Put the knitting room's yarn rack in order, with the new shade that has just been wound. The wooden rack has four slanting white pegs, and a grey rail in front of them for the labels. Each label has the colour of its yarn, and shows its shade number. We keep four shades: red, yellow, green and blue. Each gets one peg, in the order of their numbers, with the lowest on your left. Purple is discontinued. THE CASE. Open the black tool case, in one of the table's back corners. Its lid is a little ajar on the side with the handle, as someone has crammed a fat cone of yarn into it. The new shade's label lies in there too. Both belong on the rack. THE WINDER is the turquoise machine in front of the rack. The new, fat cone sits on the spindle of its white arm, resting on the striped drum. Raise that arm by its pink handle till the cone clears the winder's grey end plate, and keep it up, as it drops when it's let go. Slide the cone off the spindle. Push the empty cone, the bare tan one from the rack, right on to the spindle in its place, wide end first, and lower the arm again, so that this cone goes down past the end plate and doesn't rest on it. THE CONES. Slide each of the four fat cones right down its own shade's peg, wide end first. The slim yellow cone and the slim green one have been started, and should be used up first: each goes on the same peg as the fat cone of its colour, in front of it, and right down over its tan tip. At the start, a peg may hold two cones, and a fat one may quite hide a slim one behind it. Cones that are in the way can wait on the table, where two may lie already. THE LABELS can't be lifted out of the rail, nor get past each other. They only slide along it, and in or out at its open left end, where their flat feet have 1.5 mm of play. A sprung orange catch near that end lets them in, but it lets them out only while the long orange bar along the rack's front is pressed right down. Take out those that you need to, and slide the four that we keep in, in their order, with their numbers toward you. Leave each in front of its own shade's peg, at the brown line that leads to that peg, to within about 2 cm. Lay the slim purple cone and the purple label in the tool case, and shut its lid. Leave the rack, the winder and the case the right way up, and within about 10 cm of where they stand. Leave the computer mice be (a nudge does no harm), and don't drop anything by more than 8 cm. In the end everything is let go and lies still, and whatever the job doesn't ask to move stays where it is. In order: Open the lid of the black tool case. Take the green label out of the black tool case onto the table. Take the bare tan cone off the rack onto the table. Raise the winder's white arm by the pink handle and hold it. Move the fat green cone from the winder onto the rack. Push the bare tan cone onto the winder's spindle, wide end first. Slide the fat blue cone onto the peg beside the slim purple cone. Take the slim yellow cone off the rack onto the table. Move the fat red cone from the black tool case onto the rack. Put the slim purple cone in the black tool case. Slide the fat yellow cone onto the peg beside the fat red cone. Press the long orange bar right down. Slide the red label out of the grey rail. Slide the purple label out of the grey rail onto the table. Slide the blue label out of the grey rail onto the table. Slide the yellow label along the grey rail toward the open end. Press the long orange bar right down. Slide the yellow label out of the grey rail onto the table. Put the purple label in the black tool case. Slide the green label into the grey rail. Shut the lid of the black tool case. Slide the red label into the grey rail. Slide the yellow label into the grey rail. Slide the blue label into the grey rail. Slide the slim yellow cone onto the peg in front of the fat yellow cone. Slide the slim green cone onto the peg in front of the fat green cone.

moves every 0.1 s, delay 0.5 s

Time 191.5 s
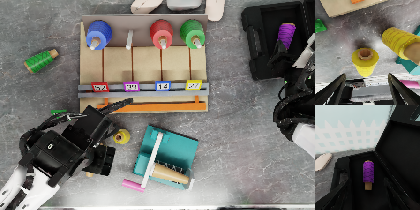C584 R603659313519534592598501480075 L461661237495599486597502477091

R500502499 L499517501502501499500
R500502499 L499525502504502498500
R500502499 L500529503504502498500
R499502500 L503530504504501497500
R499502500 L504523506504501497500
R500502499 L503518505503501498500
R500502499 L504510505502501499500
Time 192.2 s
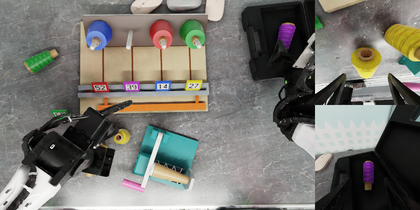C584 R603659313519534592598501480075 L460666235493598484597503477091

R500502499 L504506506
R500502499 L504503506
R500502499 L503502505
L503502505502501499460
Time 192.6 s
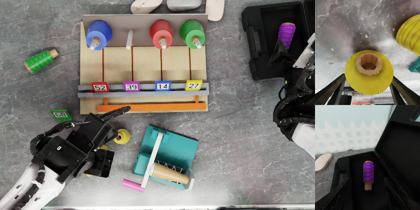C584 R603659313519534592598501480075 L459674233493599484597503477091

L503502505502501499460
L503502505502501499460
L502501504502501499460
L502501504502501499460
